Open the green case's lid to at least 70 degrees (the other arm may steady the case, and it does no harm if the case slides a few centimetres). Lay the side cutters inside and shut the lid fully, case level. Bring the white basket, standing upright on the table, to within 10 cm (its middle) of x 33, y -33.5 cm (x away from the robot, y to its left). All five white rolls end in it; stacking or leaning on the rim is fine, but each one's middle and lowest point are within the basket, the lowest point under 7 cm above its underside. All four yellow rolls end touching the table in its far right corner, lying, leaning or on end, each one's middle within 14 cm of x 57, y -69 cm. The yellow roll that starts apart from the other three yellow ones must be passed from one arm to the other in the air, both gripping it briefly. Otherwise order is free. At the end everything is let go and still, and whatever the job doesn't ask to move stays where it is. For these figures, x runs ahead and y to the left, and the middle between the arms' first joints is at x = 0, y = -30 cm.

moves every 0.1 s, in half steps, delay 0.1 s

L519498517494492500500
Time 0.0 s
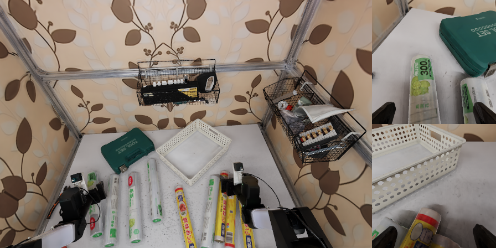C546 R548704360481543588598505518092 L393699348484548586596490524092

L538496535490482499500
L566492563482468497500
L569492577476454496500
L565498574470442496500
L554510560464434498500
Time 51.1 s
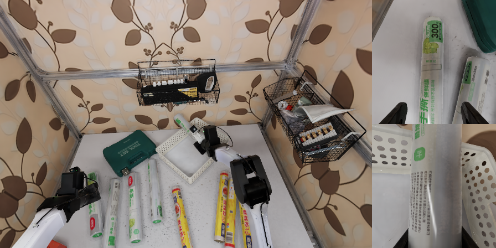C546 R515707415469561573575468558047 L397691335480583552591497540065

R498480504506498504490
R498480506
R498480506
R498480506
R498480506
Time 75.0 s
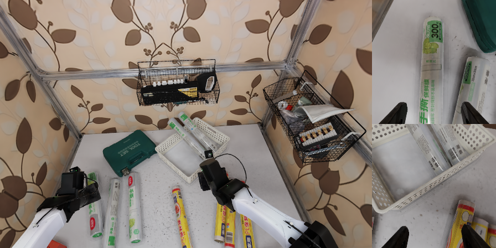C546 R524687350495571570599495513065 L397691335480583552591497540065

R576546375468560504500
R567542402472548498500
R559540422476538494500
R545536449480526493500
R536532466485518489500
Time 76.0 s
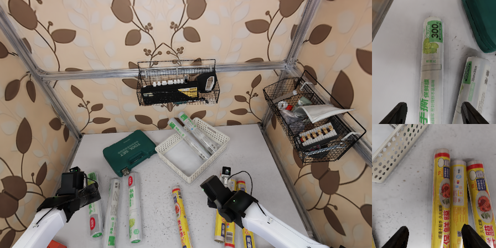C546 R533690330509581558598502482065 L397691335480583552591497540065

R513514493497504492500
R508510497496502494500
R502506500
hold
hold
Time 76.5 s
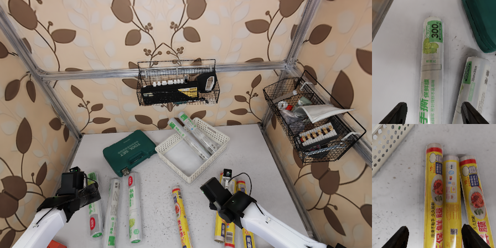C546 R536693329514582556598497480065 L397691335480583552591497540065

R498498502
hold
R498498502
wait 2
R498498502
hold
R498498502
R497526510488500503482
R499554520478500507482
R496580526471500510490
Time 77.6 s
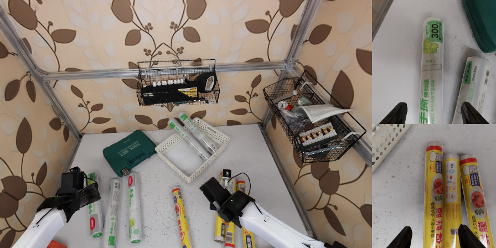C546 R536696330516584551598495479048 L397691335480583552591497540065

R492586526473498512500
R483576515483494513500
R482570505491494511500
R484558501497494510500
R484548505499496508500
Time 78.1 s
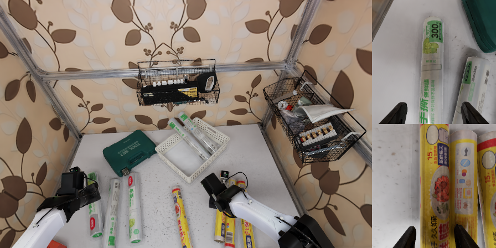C546 R536710332514590541597494478048 L397691335480583552591497540065

R484542507501498508500
R486540505500498506500
R490530501500498506500
R492518499500498506500
R492510497
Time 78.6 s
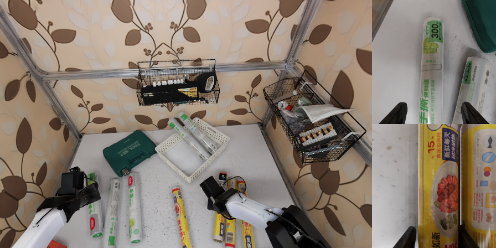C546 R535717334513590542598496479048 L397691335480583552591497540065

R494508496
R494508494
R497508492
R499508492
R498506494
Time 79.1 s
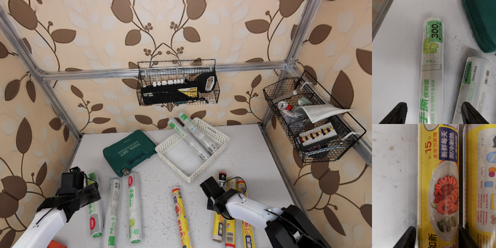C546 R534717334512590542598497479048 L397691335480583552591497540065

hold
hold
hold
hold
R500500500500500500479
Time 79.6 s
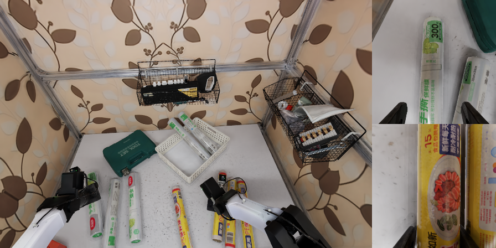C546 R534718333511591541598498479048 L397691335480583552591497540065

R500500500500500500479
R502500502500500500488
R502500502500500500488
R502500500500500500488
R500466500
R500434500
R507386509500500498490
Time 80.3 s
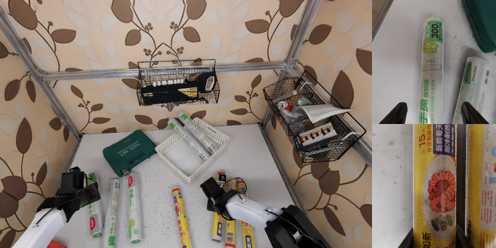C546 R534716332511591540598497480040 L397691335480583552591497540065

R513348523502500496490
R546368555501498486490
R585408574496496476490
R617458586488492465490
R620484594487486459490
